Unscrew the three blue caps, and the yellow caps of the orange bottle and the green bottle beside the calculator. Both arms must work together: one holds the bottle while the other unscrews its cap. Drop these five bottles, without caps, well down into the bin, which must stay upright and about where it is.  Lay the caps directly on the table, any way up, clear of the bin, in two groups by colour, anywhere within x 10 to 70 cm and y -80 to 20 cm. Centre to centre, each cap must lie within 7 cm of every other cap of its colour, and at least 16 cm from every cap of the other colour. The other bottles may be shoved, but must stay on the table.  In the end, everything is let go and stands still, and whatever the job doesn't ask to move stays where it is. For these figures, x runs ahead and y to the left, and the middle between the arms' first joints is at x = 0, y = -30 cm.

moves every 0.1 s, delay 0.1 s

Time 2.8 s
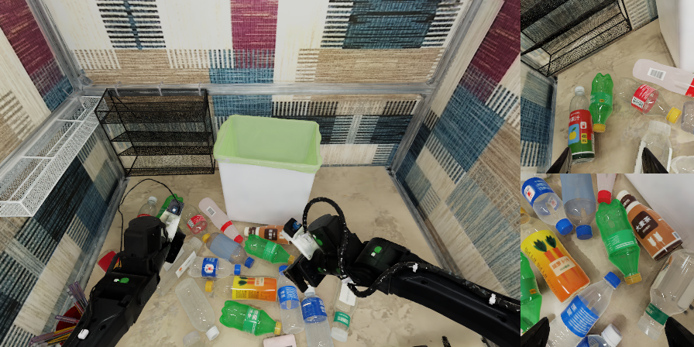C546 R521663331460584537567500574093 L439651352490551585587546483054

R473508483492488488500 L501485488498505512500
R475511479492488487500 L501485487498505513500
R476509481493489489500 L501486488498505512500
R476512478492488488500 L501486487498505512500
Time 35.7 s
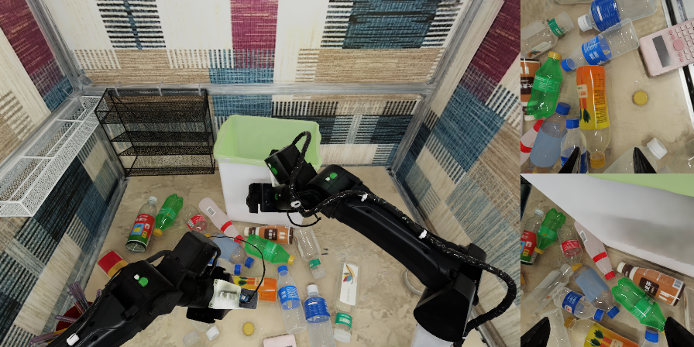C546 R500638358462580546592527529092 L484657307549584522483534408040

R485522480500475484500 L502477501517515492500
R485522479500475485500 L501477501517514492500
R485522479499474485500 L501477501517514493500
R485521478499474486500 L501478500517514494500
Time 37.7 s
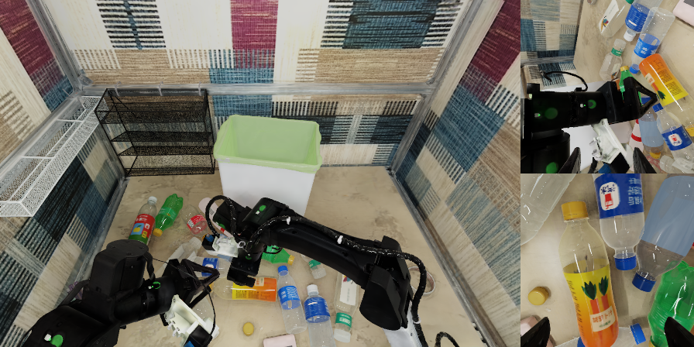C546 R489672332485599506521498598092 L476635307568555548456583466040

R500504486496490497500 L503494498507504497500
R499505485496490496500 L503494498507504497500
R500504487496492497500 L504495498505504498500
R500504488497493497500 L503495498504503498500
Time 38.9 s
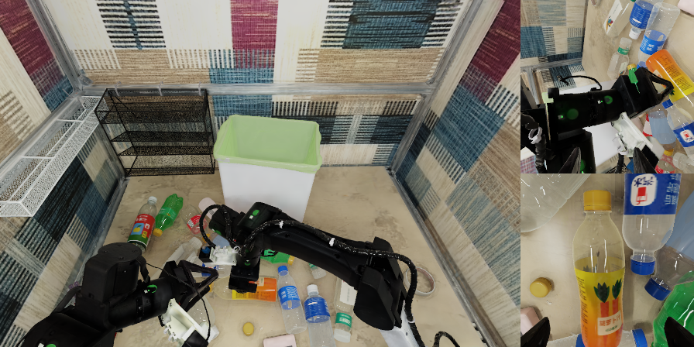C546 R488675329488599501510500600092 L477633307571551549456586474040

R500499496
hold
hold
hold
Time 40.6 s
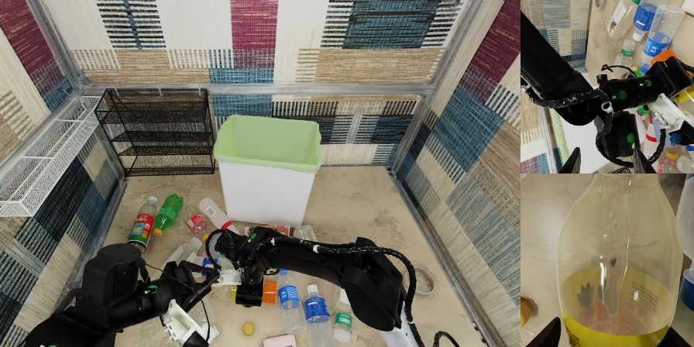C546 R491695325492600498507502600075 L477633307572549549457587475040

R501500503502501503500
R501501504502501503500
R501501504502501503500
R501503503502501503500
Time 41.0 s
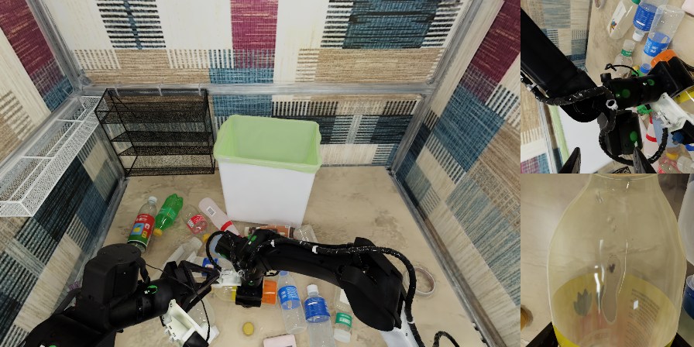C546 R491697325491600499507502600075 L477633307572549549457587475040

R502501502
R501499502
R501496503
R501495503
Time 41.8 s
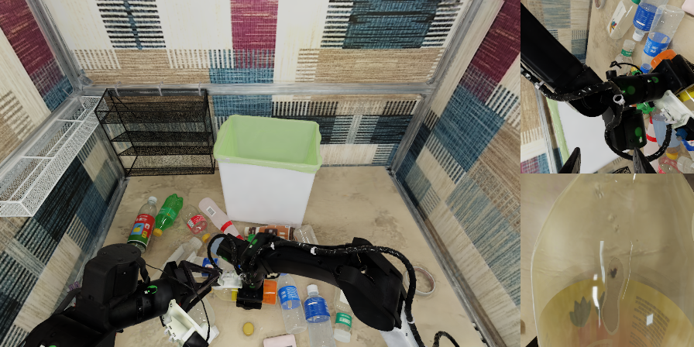C546 R492699325491600499507502600075 L477633307572549549457587475040

R499492503
R499494502
R500498501
hold
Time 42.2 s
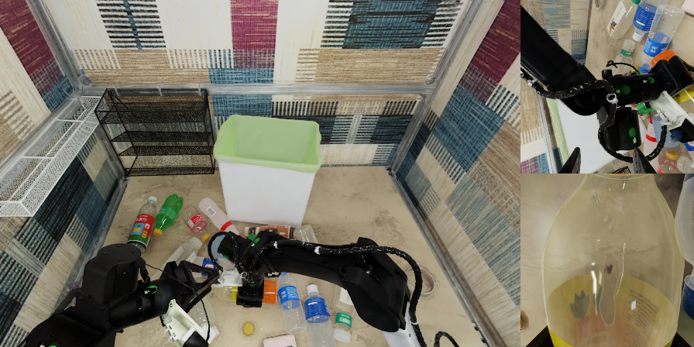C546 R491697326488599500507500600075 L477633307572550549457587475040

hold
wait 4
R500501500500500499460 L499500500500500500513
R500501500500500499460 L499500500500500500513
R500501500500500499460 L500500500500500500507
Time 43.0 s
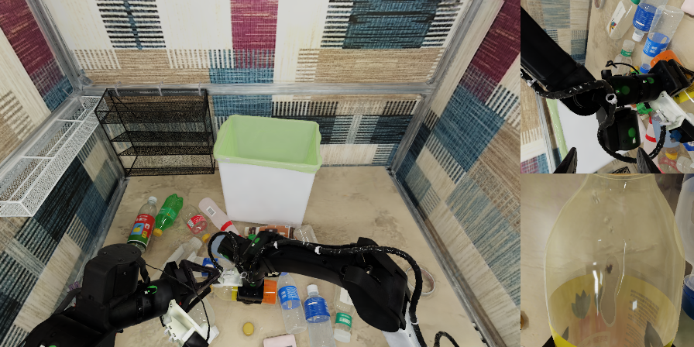C546 R491697326488599500507500600054 L477633306572550549457587475053

R500501500500500499460
R500501500500500499460
R500501500500500499460
R502490501
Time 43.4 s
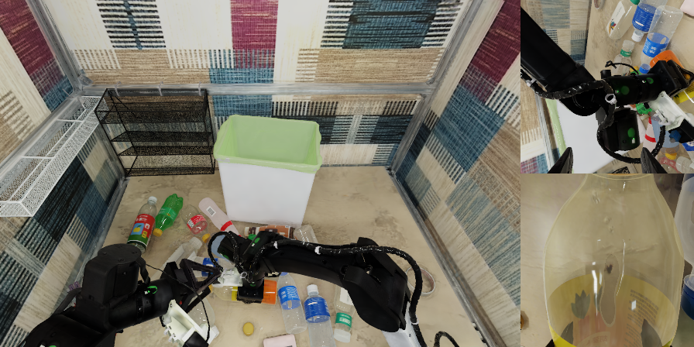C546 R491697326488599500507500600054 L477633306572550549457587475053

R503479501
R505466502500499502490
R507455503501498504490
R511449505501496508490
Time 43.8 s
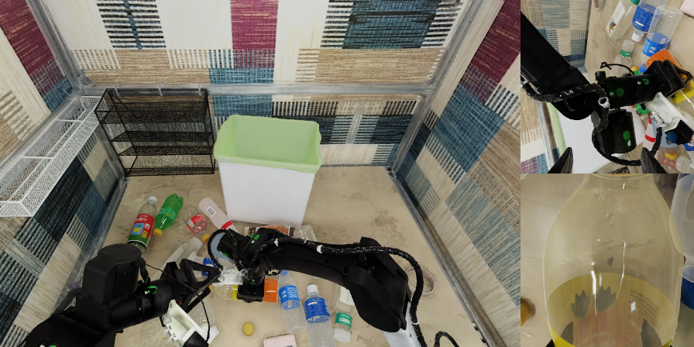C546 R493692326489599500507501600054 L477633306572550549457587475053

R512446506501493512490
R513455507502490516490 L503502503501501501500
R514465506503487518490 L505504506
R515475503504485519490 L508507509502502502500
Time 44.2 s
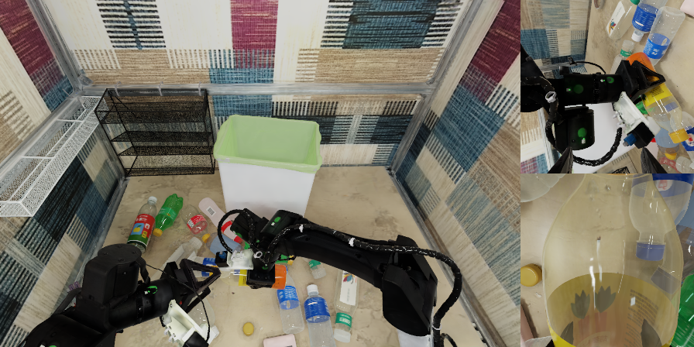C546 R499677330477597501502499600053 L477633307571550549457587475053

R511478504506483521490 L511508512503502503500
R508477505509483523490 L513508512504502503500
R506474505511482524490 L513507513505501503500
R505473504513482524490 L512506513506500502500
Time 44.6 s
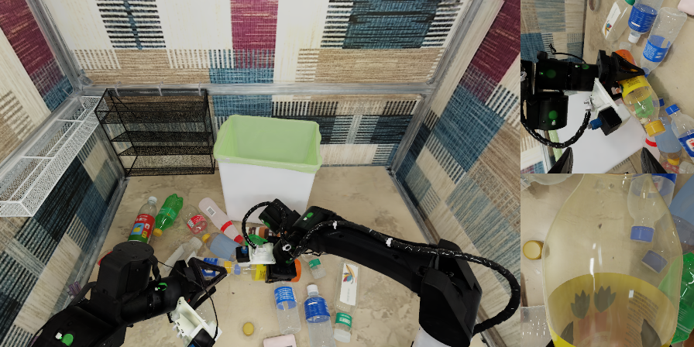C546 R506673331461592502491494599053 L480637309572552547453585477053

R504473503514483524490 L512505514505500502500
R499479502512486519490 L509503512504499501500
R498481501512487517490 L509501511504499500500
R497483501512488515490 L509501508504500500500
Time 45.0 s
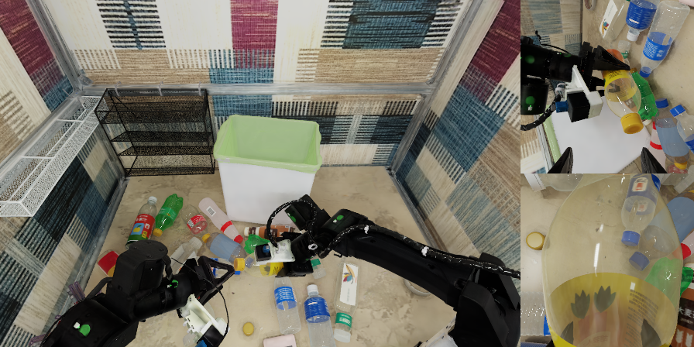C546 R510668333446584506482482597053 L483639311571552548451585480053

R500485499511489514490 L509501507503500500500
R500485500509492512490 L507501507
R499486500509492511490 L506501506
R499487499508493510490 L506501505502500500500
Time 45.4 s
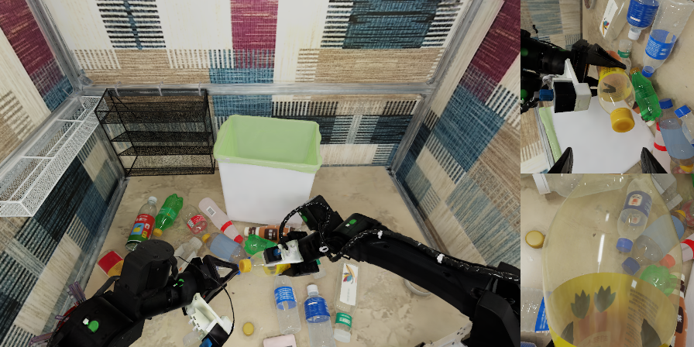C546 R512665333438578508476472593053 L485641312571552548450585482053

R500488498508493510490 L507501504
R499489498507494509490 L506501505
R498489499507494509490 L506501504
R498490499506494508490 L505500504
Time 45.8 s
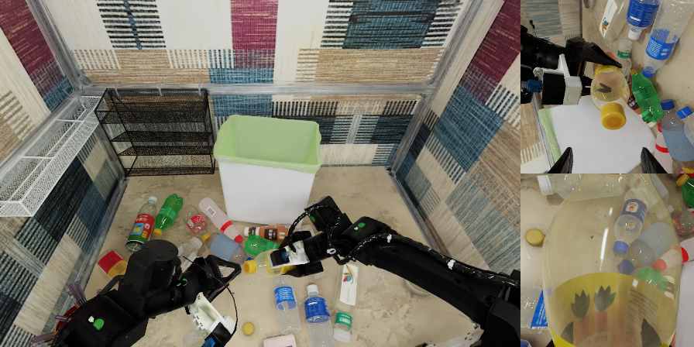C546 R513664333434575509474466591053 L486641313571552548450585483053

R498492499505495507490 L505499503
R497493499504496506490 L503499503
R496494498503497505490 L503499503
R495494499502498505490 L503499503
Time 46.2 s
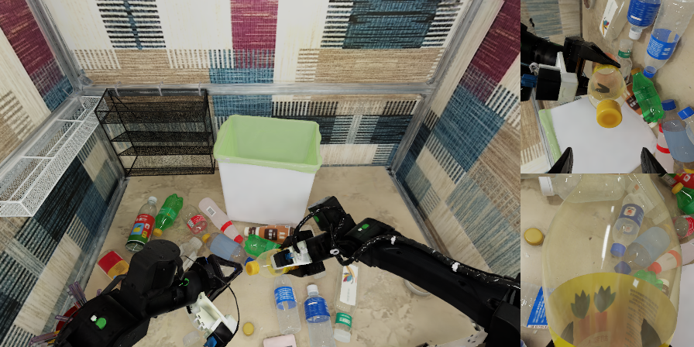C546 R514663333433573509473464589053 L486641313571551548450585483053

R496494499502498505490 L503500503
R496494498502498505490 L502500502
R497495499502498504490
R497496500
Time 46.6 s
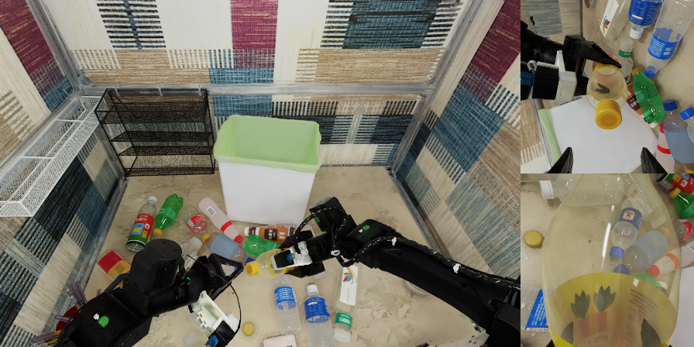C546 R513662332430571509473462589053 L487641314571551549450585483053

R498498501
hold
hold
R501502499
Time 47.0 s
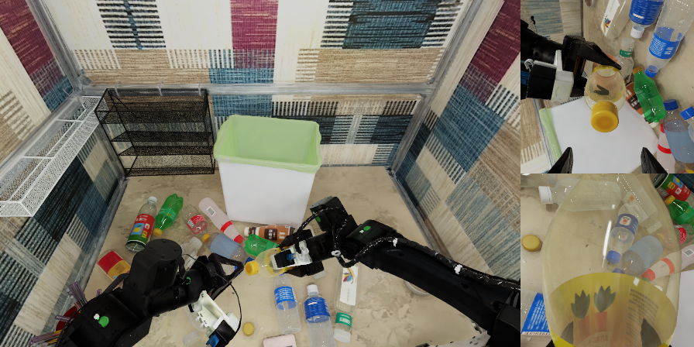C546 R512661333429570509473461588053 L487641314571551549451585483053

R501502500
hold
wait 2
L507504504
L513508508
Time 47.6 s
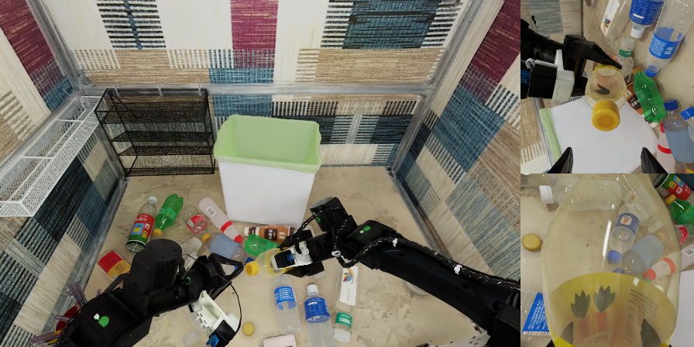C546 R512662333429570509473461588053 L487641314571551549451585484053

L517510511
L515509512501499500500
L509502510502498499500
L507499509503498499500
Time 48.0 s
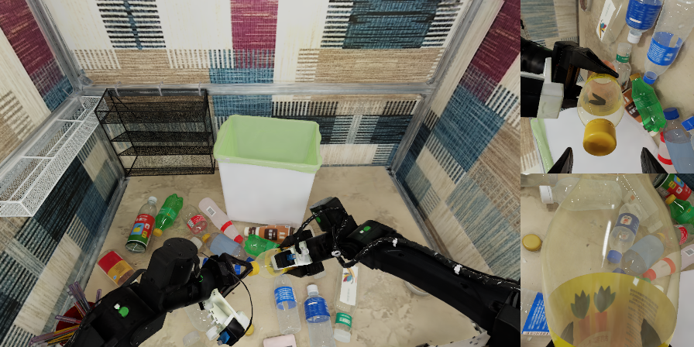C546 R512662333429570509473461588053 L492647316571553546448584482053

L506499508502498499500
L507500507
L507502507
L507503507
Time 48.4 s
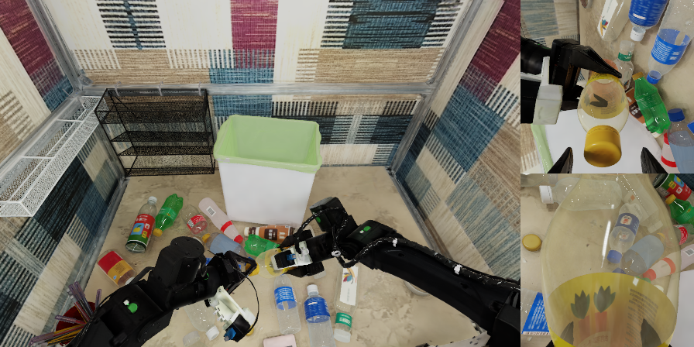C546 R512662333429570509473461588053 L494647318571552548449584483053

L507502507
L505501505
L503499504
L501498502
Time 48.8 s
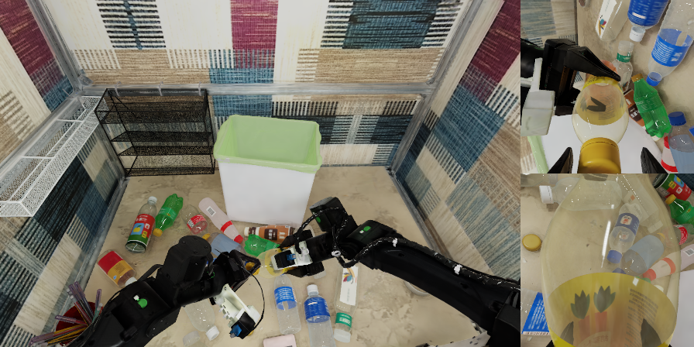C546 R512662333429570509473461588053 L496648319570553548449584482053

L501498502
hold
hold
hold
hold
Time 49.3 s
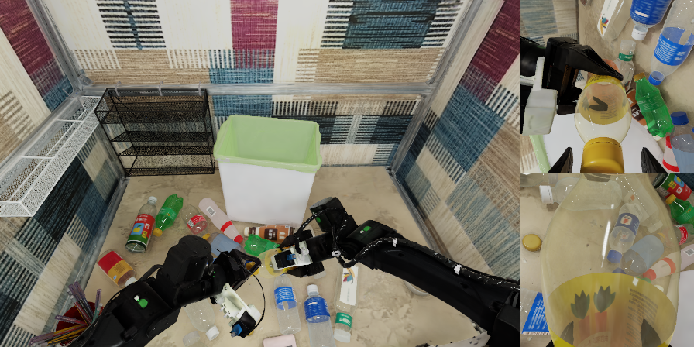C546 R512662333429570509473461588053 L496648320570552549449584483053

L500499501501500500460
L500499500501500500460
L500499500501500500465
L499501500500500500471
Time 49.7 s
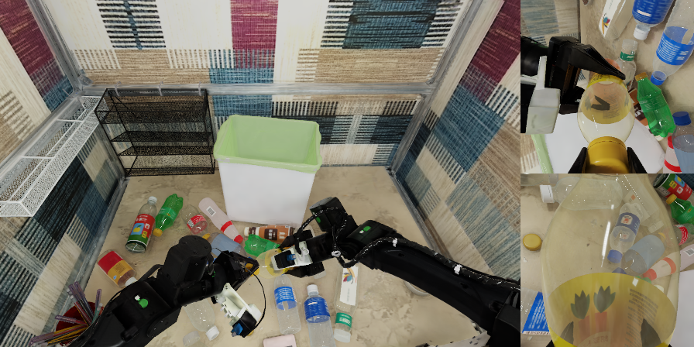C546 R513662333429570509473461588053 L496648320570552549450585483029

L499501500500500500471
L499501500500500500471
L499501500483488489490
L499501500465476479490
L499501500450466470490
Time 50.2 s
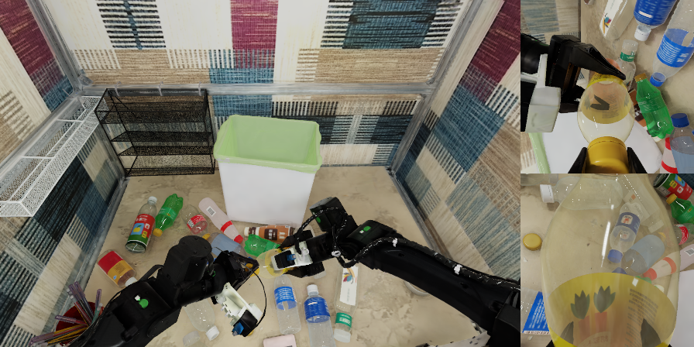C546 R513662332430570509473462588053 L497648320570552549457586471030

L499500500442460465490
L499500500439458463490
L499499500437457461490
L499499501437456461490
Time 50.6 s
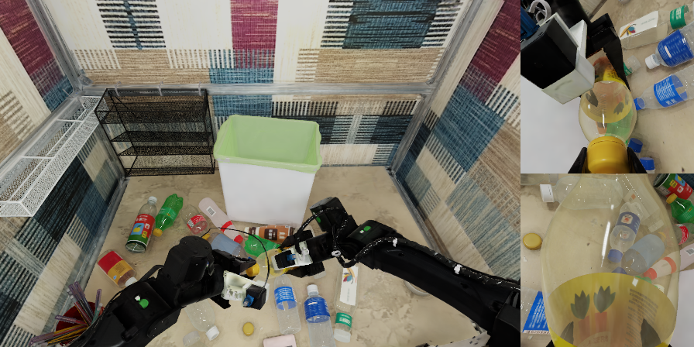C546 R513662333430570510473461588053 L497648319570553547513555418030

L500499500437456461490
L500499500437456461490
L500498501436455461490
R498498499 L500499501436455461490
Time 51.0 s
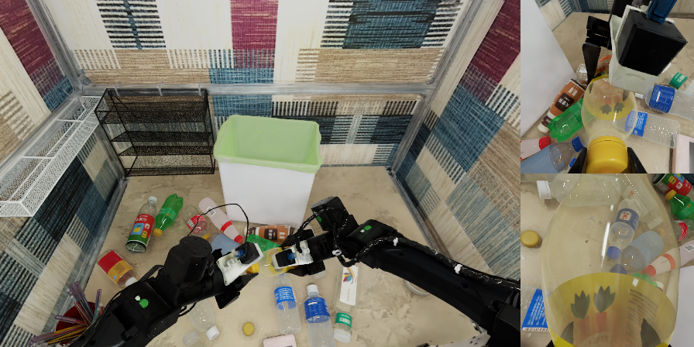C546 R514662334431571511474461589053 L497647320571554546555499417030

R497498497 L500498500436455461490
R496497497 L500498501454468472490
R497497497 L500498501472480483490
R497497497 L500498501486490492490
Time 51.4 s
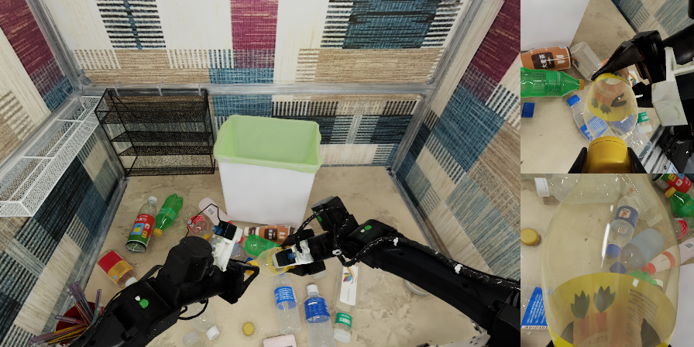C546 R514662334431571511475461589053 L497646320572553545569444455030

R497497497 L500498501493495496490
R497498497 L500498501496497498490
R497498497
R497498497
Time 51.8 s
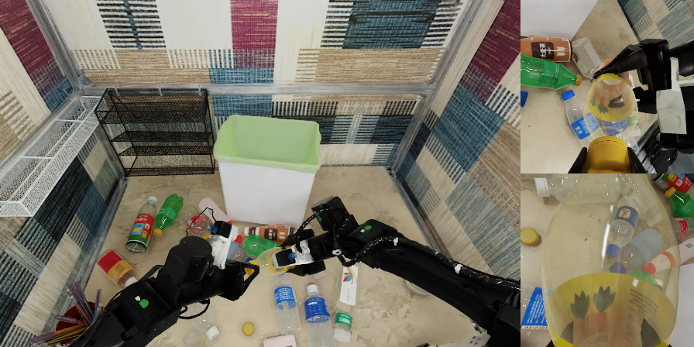C546 R514662334431571511475461589053 L497646320572553545569440460029

R497497498
R497498498
R498498498
R498498498 L500498501
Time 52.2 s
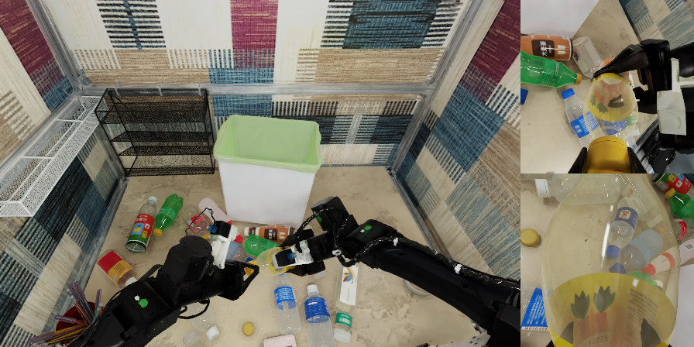C546 R514662334430571511474461589053 L497646320572553544569439461029

R498498498 L500498501
R498499498
R499499498
R499499498
R499499498
R499499498
R499499499
R499499499
R501500500 L491493496
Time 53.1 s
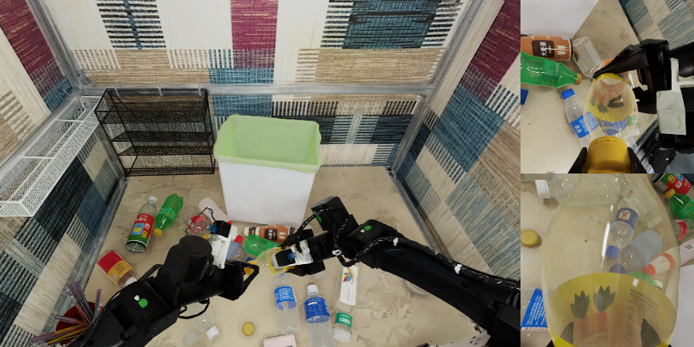C546 R513662334430571511474461589053 L497646320572553544569440460029

R503502501 L483487490
R505503502 L479485486
R510508506500502497490 L476487485
R513505513503505494490 L481495490
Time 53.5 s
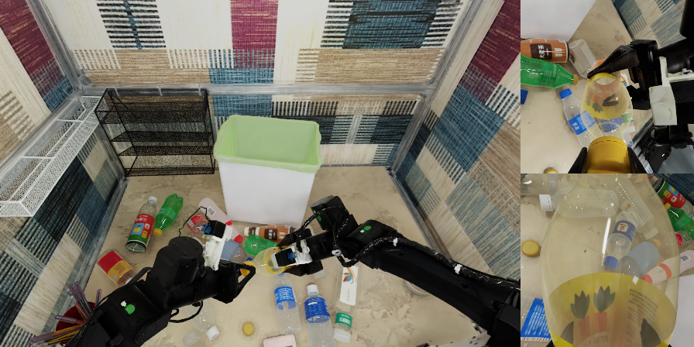C546 R511660332425566507473460587053 L493641317573551546568440458029

R514500521507507491490 L489501492497500502490
R514490532514511489490 L495504493497501502490
R513482540518514488490 L497502494
R515479543520516486490 L498501495
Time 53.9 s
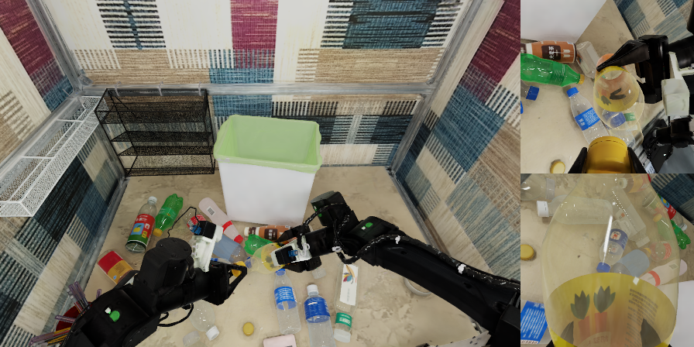C546 R509654336424564512473452583053 L490640317572552547569440460029

R516476542521517486490 L498500496
R520483539518517486490 L499499496
R525485540517520486490 L501504497499503502490
R527482540517521486490 L504509497499504505490
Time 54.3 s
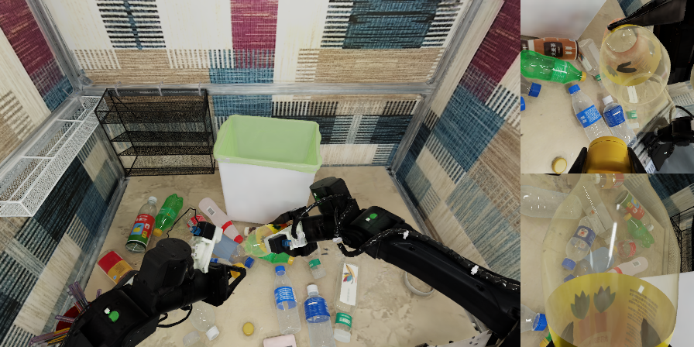C546 R507642342426561527475438574053 L490641316571554546570441460029

R526479538517521487490 L505511497499505506490
R527473538518522488490 L506516496499506509490
R530471537518523488490 L507521496499508512490
R531471536517523488490 L507522495499508514490
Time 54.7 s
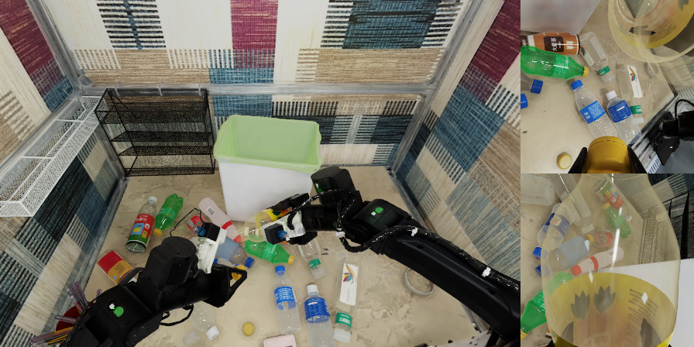C546 R507630348430557543480426564053 L492646315569561540572446457029

R533467535518524489490 L506523495500509515490
R535466534518524490490 L504523494501509515490
R537466533517525490490 L503524494501509515490
R538463532517526491490 L502522493501510515490
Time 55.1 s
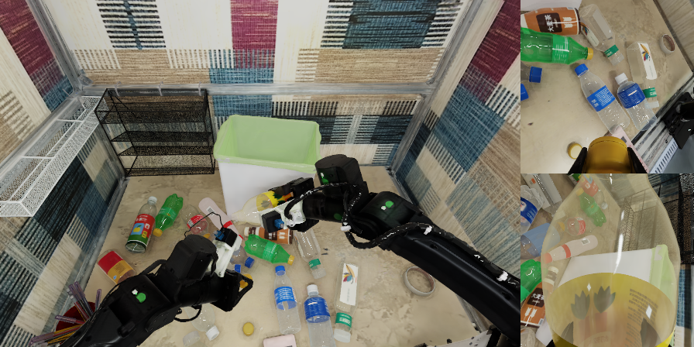C546 R508617352434549557484417553053 L494654313562571532575456450029

R539461532516526492490 L502523494501510516490
R539463531515526493490 L502523493501510516490
R538466536514527493490 L501524491501511517490
R535469541513527493490 L500525490501512517490
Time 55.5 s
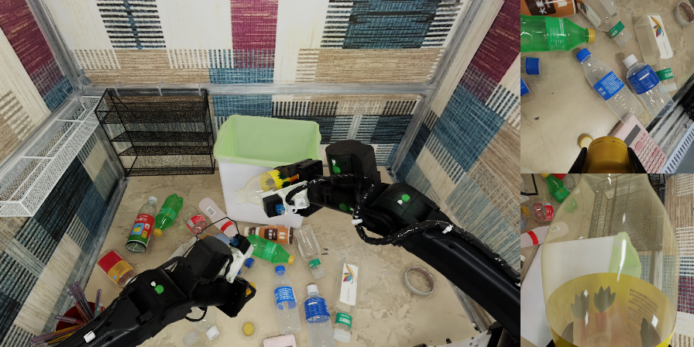C546 R510604355438540568490410543053 L495660311555579526575466443029

R531479541510526493490 L498521492501510515490
R526491550507525492490 L497521492501511515490
R522499557505525492490 L497521491501512516490
R521501558504524492490 L497520491501511515490
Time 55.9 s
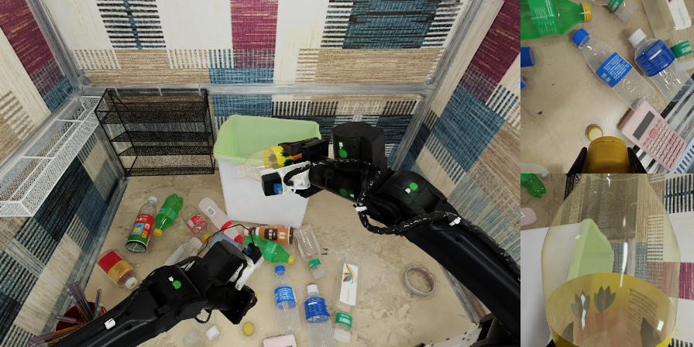C546 R509593362443532576494406535053 L496667309546586520572476435029

R522505561503523493490 L496521490500511515490
R525507564503523493490 L495519491500511514490
R525508567503523494490 L495519491500512515490
R526511553502521494490 L495514492501509511490
